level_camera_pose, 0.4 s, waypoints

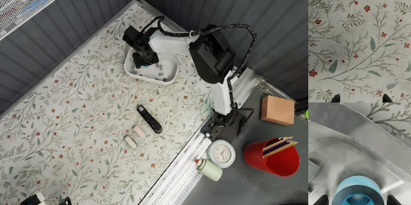R -40 740 418, -7 97 22, 95 0 32, 59. L -308 631 -179, -30 87 40, 80 0 60, 47. Camera 760, 0 96 27, 100 0 0
R490685354493597522595500532059 L423658205470587540580500560047

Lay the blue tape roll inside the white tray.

R490675354492597522594500533060 L423658205470587540580500560048
